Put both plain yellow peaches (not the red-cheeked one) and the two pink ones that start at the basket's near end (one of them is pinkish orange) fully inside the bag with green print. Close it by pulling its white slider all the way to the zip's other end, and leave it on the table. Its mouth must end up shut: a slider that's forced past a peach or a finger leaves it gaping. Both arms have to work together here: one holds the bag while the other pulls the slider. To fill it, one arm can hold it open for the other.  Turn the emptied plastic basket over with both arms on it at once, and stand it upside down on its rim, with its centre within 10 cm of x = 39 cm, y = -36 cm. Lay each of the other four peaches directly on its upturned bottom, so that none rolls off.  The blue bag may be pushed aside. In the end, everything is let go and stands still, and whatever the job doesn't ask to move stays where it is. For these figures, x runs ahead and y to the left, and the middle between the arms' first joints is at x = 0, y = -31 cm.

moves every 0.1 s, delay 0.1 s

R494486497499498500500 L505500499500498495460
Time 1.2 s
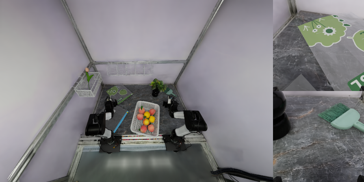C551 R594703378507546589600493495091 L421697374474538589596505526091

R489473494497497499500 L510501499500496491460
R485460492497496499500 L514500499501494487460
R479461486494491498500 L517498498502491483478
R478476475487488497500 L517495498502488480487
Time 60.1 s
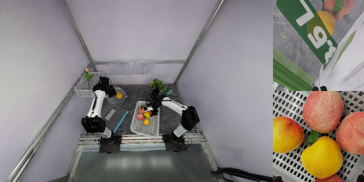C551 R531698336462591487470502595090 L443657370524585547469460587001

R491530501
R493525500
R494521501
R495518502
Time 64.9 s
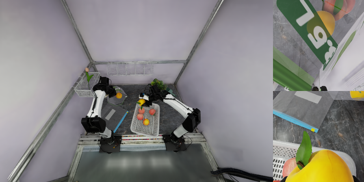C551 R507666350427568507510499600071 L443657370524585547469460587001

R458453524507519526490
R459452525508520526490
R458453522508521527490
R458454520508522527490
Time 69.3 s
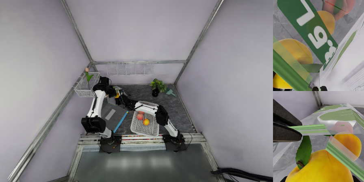C551 R448672368438544565578531554071 L443657370524585547469460587001

hold
hold
hold
hold
R500501500500499500514
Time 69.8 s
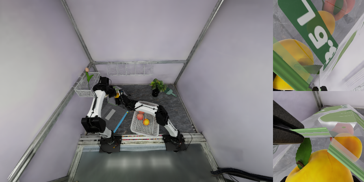C551 R448672368438544565578532554071 L443657370524585547469460587001

R500501499500499500514
R500501499500499500511
R501502499
R501502500
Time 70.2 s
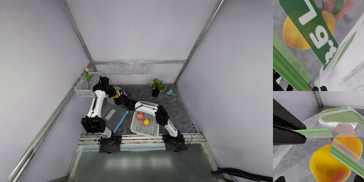C551 R447672368437543565578532554083 L443657370524585547469460586001

R501502500
R501502500
R501502499
R508494492
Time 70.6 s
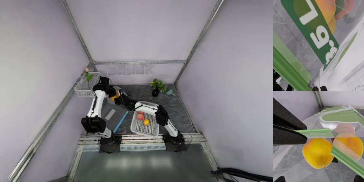C551 R447672368437543564577532554083 L443657370524585547469460586001

R516486486
R526475481
R530455478
R534447478502501504500
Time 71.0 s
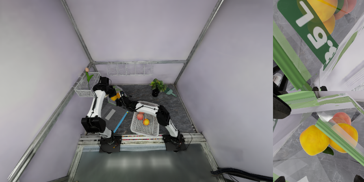C551 R453673364438547563578530554083 L443657370524585547469460587001

R538453480502501503500
R542468482
R543480484
R543483485503499500500
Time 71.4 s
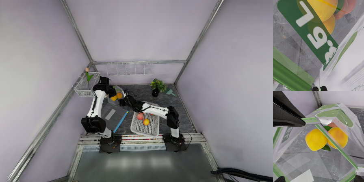C551 R462663359437545563577532555083 L443657370524585547469460587001

R542480485506497501500
R536476483512492502500
R532471485518488503500
R526471485522485503500 L501494500502505500499
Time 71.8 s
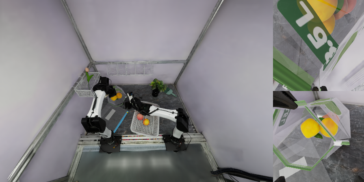C551 R476663351434543561574527561083 L443657370524585547469460587001

R522472485524483503500 L503487500504511501499
R519471484525482503500 L505481500506517501499
R518471483525481503500 L506477502507520500499
R518470483526481503500 L506481502506521500499
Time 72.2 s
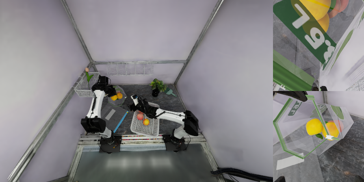C551 R483662347426534558565516574083 L444652370527583549478456587001

R518470483526480503500 L507485501505522500499
R517473486526480503500 L508485500505522500499
R515475489526480503500 L508483499505522500499
R513478496525480502500 L507489500504517499499
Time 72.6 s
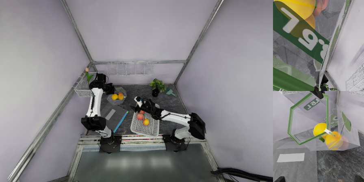C551 R490658344415521548549497587083 L445645371536580548498450586001

R510480500525479502500 L505496499502511499499
R508481506526478502500 L504502499499506498499
R506485510526478501500 L502502501499504498499
R503493513525478499500 L501501503500503498499
